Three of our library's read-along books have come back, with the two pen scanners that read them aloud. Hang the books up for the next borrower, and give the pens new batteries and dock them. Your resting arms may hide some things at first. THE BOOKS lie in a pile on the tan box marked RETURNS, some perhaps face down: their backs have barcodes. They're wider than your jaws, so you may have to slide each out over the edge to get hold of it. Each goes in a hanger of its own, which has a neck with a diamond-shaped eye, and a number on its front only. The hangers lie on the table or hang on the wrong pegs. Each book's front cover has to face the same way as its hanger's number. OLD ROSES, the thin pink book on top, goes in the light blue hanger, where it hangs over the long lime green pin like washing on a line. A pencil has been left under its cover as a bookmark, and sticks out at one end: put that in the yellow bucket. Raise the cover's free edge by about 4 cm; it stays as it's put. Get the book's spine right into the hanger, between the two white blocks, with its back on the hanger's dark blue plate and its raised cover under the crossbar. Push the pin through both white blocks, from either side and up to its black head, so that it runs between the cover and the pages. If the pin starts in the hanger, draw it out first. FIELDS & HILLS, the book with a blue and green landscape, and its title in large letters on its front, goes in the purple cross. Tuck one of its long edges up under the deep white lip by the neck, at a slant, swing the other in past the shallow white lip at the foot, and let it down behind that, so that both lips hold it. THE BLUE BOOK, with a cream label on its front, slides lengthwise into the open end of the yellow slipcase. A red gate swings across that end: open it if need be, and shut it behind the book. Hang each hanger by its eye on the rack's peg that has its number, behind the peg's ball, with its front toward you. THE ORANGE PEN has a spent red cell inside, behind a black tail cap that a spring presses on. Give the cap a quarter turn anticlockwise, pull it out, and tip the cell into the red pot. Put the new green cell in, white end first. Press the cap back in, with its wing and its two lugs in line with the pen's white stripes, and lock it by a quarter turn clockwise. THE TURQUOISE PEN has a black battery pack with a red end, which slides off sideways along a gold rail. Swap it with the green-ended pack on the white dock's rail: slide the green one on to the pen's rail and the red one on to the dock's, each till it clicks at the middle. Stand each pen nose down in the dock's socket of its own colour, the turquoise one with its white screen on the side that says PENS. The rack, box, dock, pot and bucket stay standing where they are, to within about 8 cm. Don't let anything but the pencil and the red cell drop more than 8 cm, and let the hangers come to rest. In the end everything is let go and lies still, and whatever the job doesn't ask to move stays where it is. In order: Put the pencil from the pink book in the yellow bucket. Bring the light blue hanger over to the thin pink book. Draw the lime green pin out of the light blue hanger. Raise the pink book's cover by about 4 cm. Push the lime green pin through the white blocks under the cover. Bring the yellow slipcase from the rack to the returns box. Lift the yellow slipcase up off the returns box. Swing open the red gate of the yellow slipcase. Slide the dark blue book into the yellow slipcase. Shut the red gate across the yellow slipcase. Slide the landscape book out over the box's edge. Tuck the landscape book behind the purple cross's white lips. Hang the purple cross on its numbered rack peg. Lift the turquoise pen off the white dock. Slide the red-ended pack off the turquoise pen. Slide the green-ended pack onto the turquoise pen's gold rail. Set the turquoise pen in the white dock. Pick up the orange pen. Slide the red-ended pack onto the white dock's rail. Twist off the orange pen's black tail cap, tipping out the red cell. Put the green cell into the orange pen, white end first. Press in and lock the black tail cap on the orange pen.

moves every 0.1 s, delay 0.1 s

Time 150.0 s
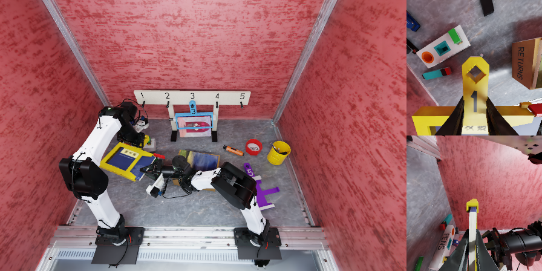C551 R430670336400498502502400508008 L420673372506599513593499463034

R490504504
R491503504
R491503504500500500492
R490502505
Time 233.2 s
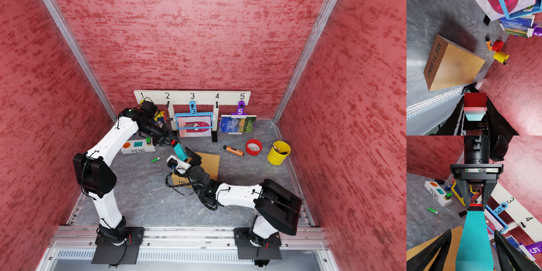C551 R474662355452506587566437541069 L468664370571571501565434539033

L500503500
L500503500
L500503500
L500503500
L500503500
L500503500
L500503500
L500503500
L500502501
L500502501
L499502501
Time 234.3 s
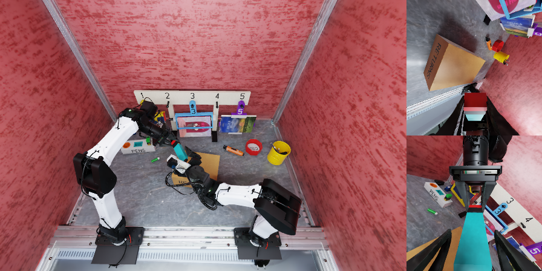C551 R474662356452506587566437541069 L468664370571571501565435539033

hold
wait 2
R499500501500502498500
R498498502500503498500
R498498502500503498500
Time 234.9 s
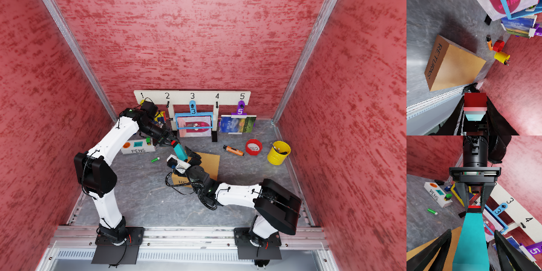C551 R474662356452506587566437541069 L468665370570571500565435539033

R499499501500502498500
R501501501500502498460
R501501500499502498460
R501501500500502498460
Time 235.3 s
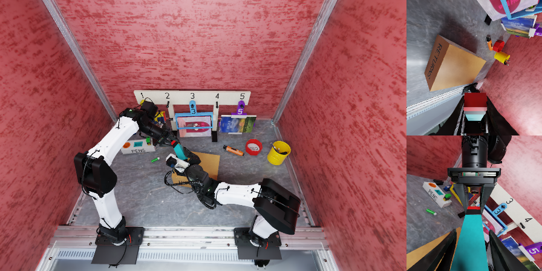C551 R473662356453506588566436540043 L468665370570571500565435539033

R501501500500502498466
R502501501500502499467
R502501501500502499467
R502501501
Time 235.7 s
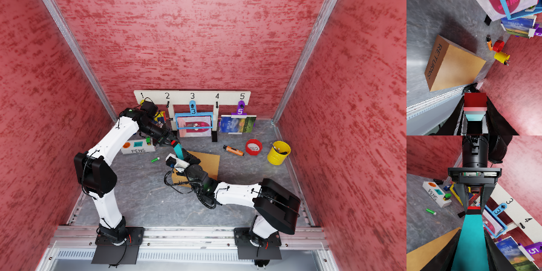C551 R473662356453507588566436540033 L468664370570571500565435539033

R502501501
R506494504501504502490 L497504497498500502490
R511487507503506504490 L494508496496499504490
R512484507503507505490 L493510495496499505490
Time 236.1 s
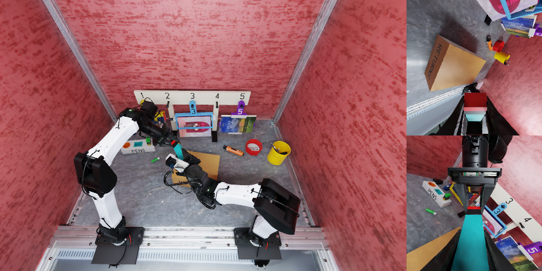C551 R473661356454507588566436539033 L468664370570571500566435539033

R512482508504507506490 L492512496496499505490
R512482508504507506490 L490513495497499505490
R512482507503507506490 L489515495497499504490
R511483507503506506490 L487517493497499504490
R508484506503504505490 L485516493498499503490
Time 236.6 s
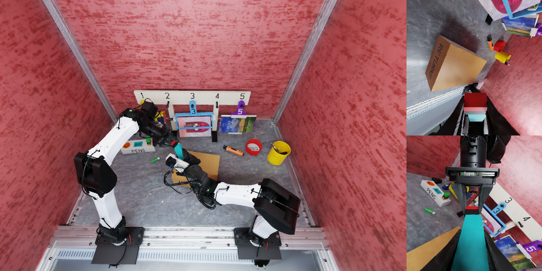C551 R474662356455507589566435539033 L467666369570571499566436539034

R505485504503503505490 L484513492500499502490
R503487502503501505490 L484509493502499501490
R502488502502500505490 L484508492
R500490501502499504490 L487505493503500500490
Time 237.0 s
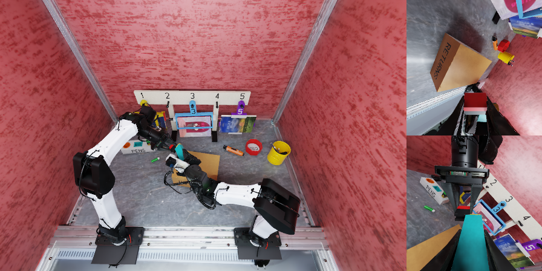C551 R474663357456509590565434538033 L464671367570572497566437541034

R498492499501498504490 L490501495505500499490
R496493498501497503490 L493499495505501499490
R495495498501496503490 L494499495504500498490
R495497497500496502490 L494499495504500498490
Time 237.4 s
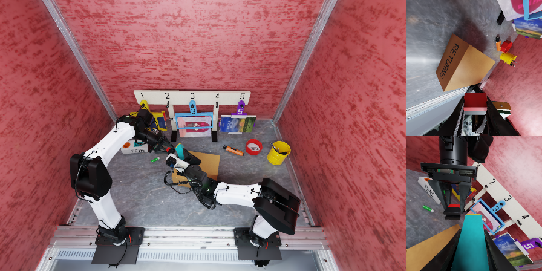C551 R475663357457508590566434537033 L461673366569572498566437541034

R494497497500496502490 L494499495503500498490
R494497497500496502490 L497497497503500498490
R494496497500496503490 L499495498503501498490
R495496497501496503490 L501495497503501498490
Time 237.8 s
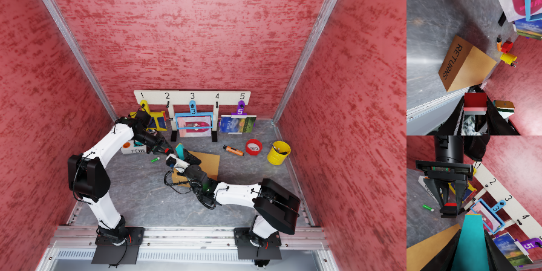C551 R475663357457509590565434537033 L459674365569572499566437541034

R495495497501496503490 L501495497503501498490
R495495497501496503490 L500495497502500498490
R495495498501497503490 L500495496502500498490
R497496498501498503490 L501495497
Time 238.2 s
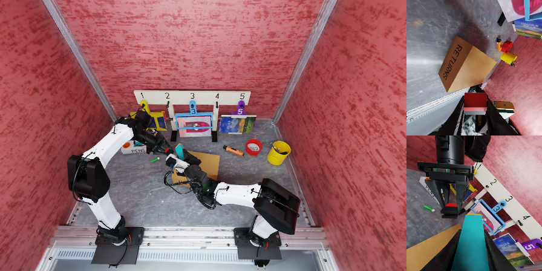C551 R474663357456509589565434538033 L459674365569572499566437540034

R498497499 L501496499
L501498500
hold
hold
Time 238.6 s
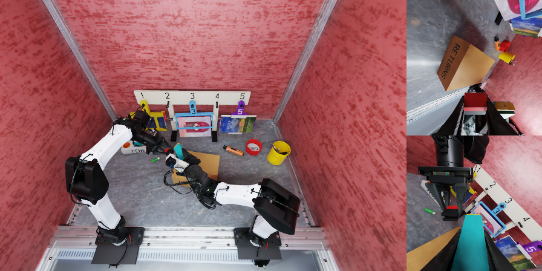C551 R473661356454507589566435539033 L459673365571571500565435539034

R501502500
R501502500
R501502500
R501502500
R501502500
R501502500
R501502500
R501502500
R500502500
R500502499
R500502499
R501502500
R501502500
R501502500
hold
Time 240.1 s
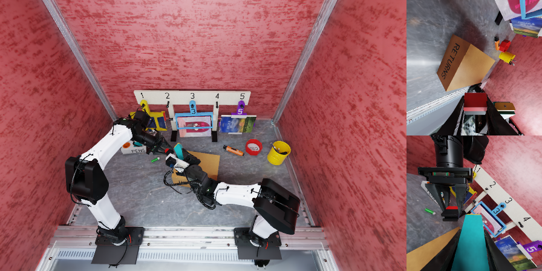C551 R473661356454507589566436539033 L459673365571571500565435539034

hold
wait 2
L475513514510491516490
L451525528521482531490
L434530533527476540490
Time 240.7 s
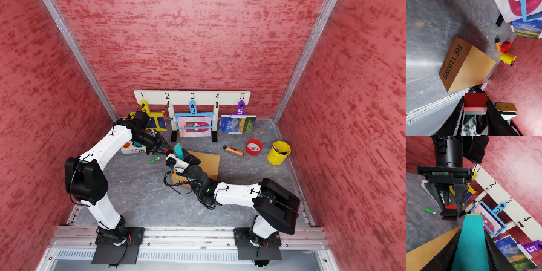C551 R474662356454507589566436539033 L457675365567575504568438539034

L429527537530473543490
L429523538530473543490
L428522538530472543490
L429517536531472542490
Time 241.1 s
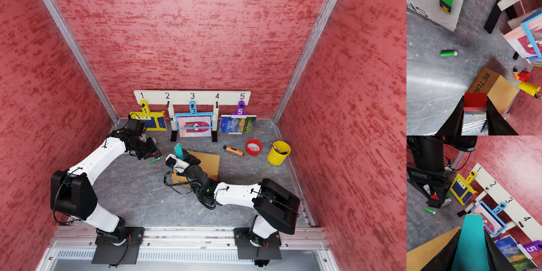C551 R474662356455507589566436539033 L438686369530589534579457543034

L430511535532472542490
L433504532533472541490
L434498530534471541490
L434495524534470540490
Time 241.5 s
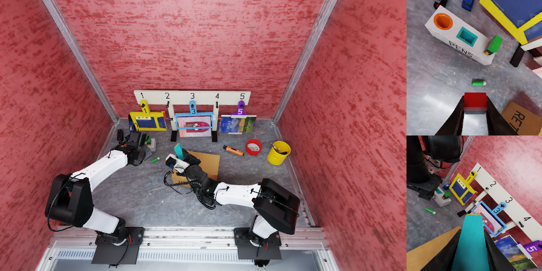C551 R474662356455507589566436539033 L418696373486582555581478554034

L436492520534469540490
L438492514532467540490
L441492507530467540490
L445494499526467537490
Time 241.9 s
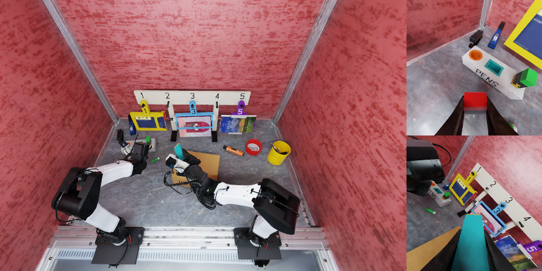C551 R474662356455507589566436539033 L401702376445555563571490570034

L449498492523467534490
L465512493515476524490
L479525493507485515490
L490519495503492508490
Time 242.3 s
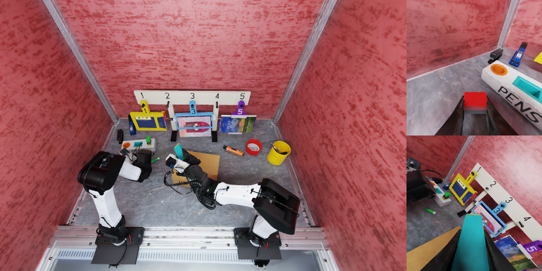C551 R474662356455507589566436539033 L389710375421529553556499583034

L494512496502495506490
L495502496502495505490
L495501495501495505490
L495501494500495505490
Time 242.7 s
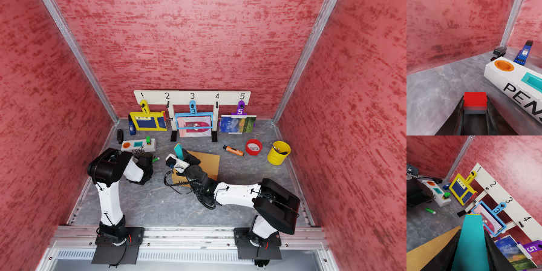C551 R474662356455507589566436539033 L388714375419526553554498584034

L495501494499496505490
L495502494499496505490
L495502493498496505490
L495502494498496504490
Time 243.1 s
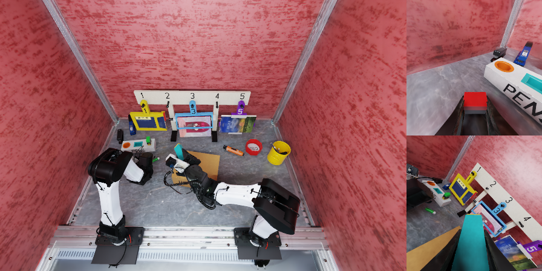C551 R474662356455507589566436539033 L388714375418525552553498585034

L497501495498497503490
L498501497
hold
hold
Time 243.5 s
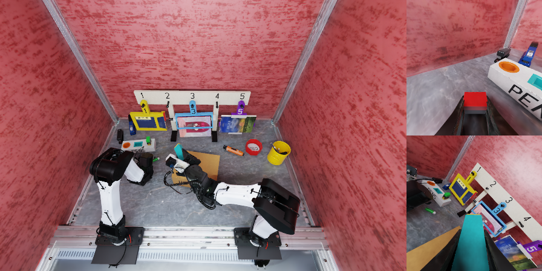C551 R474662356455507589566436539033 L387714374416523549551500586034

hold
hold
L500500501500500500522
L499500500500500500522
L499500500500500500520
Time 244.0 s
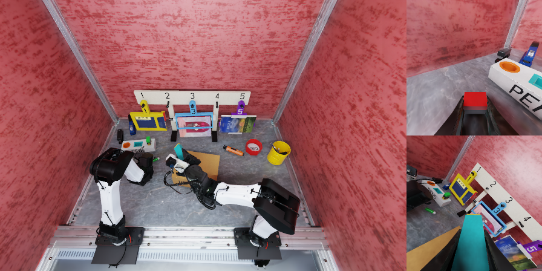C551 R474662356454507589566436539033 L386714373416522549550500586044

hold
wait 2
L514502488496501500500
L527504476491501500500
L545498491483513494500
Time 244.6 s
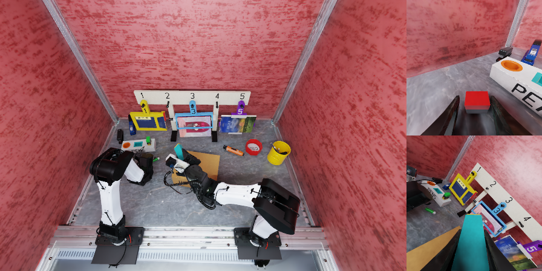C551 R474662356454507589566436539033 L387715372415523548550503587054

L557490511477525487500
L553483529475533482500
L549481537473537479500
L547483535472541480500
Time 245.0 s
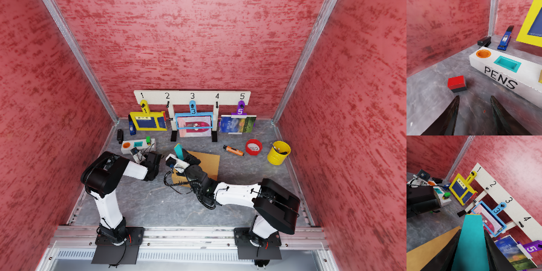C551 R474662356454507589566436539033 L403710376431540560569511572054

L546483533472543480500
L543477531476542482500
L541470530481540483500
L529473532485535485490
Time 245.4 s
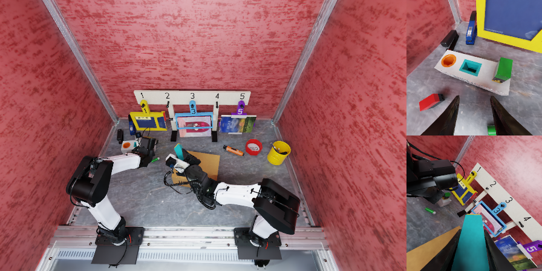C551 R474662356454507589566436539033 L412703389462564567590510542054

L518477534488531487490
L512488522491523490494
L513501509493516493500
L517508496494512495500
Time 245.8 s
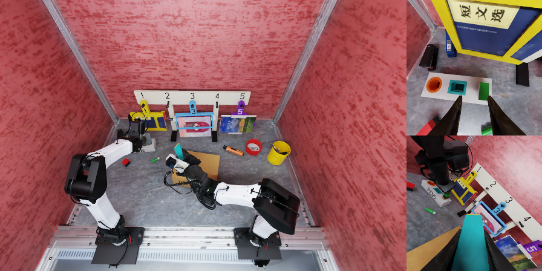C551 R474662356454507589566436539033 L413694400484573567598503520045

L516504497497508496500
L513499499499506497500
L511498501500504497500
L509497501501503497500
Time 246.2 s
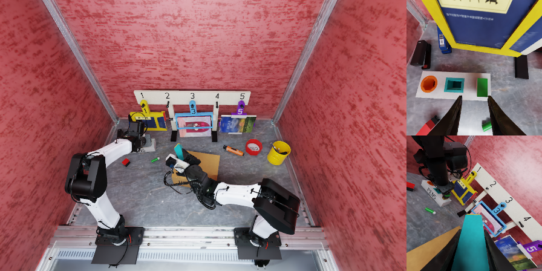C551 R474662356454507589566436539033 L415697399489576564599502514045

L507496502501502498500
L504496502
L502496502
L500496502
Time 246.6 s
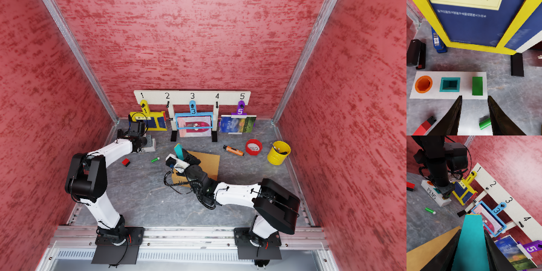C551 R474662356454507589566436539034 L417697399492577564599500512045

L500496502
L500496502
L499497502
L499498501
hold
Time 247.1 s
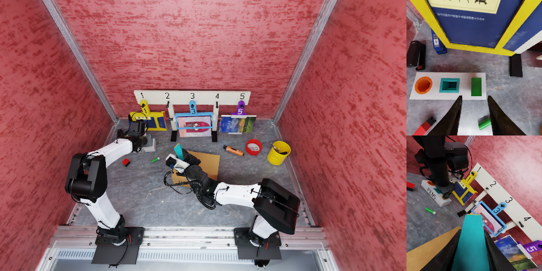C551 R474662356454507589566436539034 L417696399493576564599500512045

hold
L499504506
L500508511502500500500
L500512514
L500512511
L499510510
L499507510
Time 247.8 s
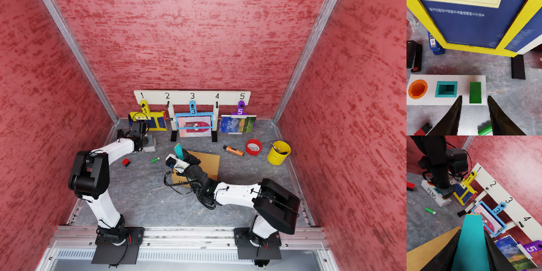C551 R474662356454507589566436539034 L417699402493576564599500511045

L499507511
L499509510500501500500
L499510509
L499510509
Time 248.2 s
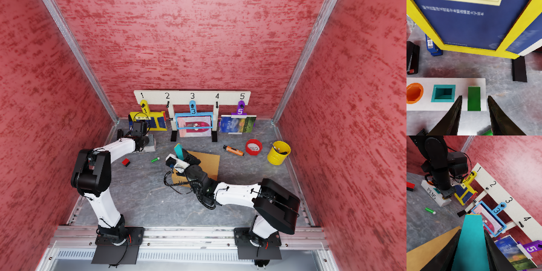C551 R474662356454507589566436539034 L418701404493576565599500511045

L500509506
L500507504
L500505503
L500503503
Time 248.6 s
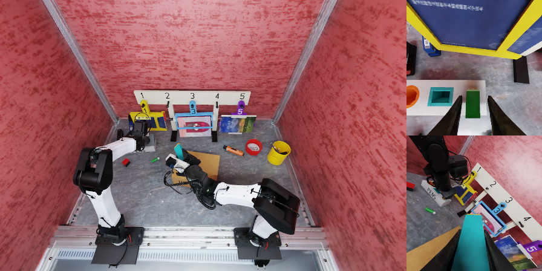C551 R474662356454507589566436539034 L418703405493576564599500511045

L500504503
L500504503
L500504502
L499503501
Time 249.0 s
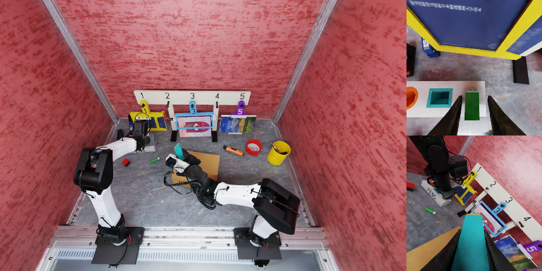C551 R474662356454507589566436539034 L418703406494576565599500510045

hold
hold
L498501500
L498501500
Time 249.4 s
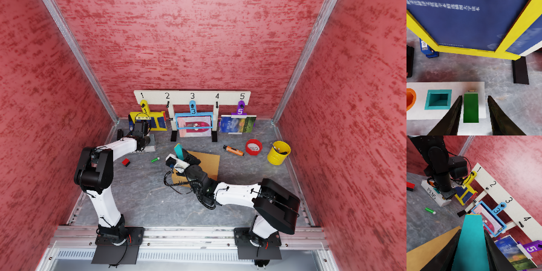C551 R474662356454507589566436539034 L418703406494576565600500510045

L499501499
hold
hold
hold
L500500499500500500460
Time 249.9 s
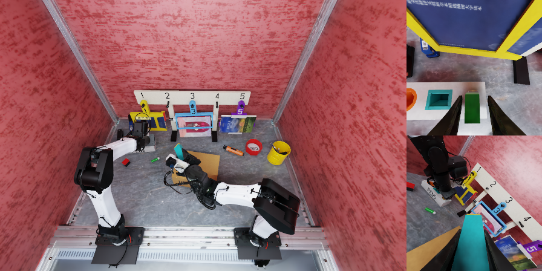C551 R474662356454507589566436539034 L418703406494576565600500510045

L500500499500500500460
L500501499500500500476
L503501499500501499481
L502500499500500500481
